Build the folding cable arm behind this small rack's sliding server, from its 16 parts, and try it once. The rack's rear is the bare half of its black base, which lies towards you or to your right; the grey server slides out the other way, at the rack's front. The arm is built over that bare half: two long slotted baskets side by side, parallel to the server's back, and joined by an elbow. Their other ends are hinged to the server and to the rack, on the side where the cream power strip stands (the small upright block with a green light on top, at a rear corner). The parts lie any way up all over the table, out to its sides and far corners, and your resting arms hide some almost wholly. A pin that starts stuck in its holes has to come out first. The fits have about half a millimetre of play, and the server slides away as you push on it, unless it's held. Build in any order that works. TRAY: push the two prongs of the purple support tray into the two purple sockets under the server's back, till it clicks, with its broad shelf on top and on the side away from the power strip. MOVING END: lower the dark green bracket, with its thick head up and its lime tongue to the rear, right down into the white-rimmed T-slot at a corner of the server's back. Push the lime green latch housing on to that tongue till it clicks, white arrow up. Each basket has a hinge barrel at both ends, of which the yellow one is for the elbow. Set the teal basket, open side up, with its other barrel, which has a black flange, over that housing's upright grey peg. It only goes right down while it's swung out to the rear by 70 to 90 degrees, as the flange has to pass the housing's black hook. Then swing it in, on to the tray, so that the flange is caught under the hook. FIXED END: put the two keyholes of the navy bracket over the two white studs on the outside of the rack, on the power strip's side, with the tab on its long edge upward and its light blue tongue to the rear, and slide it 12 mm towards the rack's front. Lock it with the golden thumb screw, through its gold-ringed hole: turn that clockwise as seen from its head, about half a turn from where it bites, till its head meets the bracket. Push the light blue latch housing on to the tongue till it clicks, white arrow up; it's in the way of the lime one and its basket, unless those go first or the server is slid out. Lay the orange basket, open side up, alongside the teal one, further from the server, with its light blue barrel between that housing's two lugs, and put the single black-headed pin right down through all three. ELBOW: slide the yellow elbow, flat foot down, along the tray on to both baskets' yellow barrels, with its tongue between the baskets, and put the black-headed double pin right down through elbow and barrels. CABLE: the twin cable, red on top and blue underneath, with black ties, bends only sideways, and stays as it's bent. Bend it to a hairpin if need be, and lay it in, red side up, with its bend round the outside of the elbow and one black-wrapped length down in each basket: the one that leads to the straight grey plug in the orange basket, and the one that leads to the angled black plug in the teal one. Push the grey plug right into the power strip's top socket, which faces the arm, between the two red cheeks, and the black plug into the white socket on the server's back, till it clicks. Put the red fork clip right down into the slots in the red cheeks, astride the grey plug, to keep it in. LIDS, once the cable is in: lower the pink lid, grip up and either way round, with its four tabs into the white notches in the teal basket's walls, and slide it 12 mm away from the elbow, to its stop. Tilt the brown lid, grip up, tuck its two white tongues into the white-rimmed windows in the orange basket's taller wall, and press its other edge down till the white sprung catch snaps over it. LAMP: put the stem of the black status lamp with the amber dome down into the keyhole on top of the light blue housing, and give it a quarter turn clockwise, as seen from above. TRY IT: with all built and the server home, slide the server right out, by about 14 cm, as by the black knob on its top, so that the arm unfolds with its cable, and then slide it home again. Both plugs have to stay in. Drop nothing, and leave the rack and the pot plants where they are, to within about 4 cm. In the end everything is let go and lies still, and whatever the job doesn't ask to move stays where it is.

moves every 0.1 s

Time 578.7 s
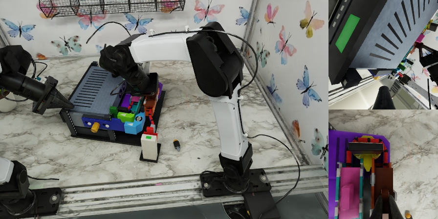C546 R487642404526585547597479484010 L426633379570571513559434546000

R501506496499499513491
R502508495499499513491
R502509495498499513491
R502511494497499512491
R502510494497499508491
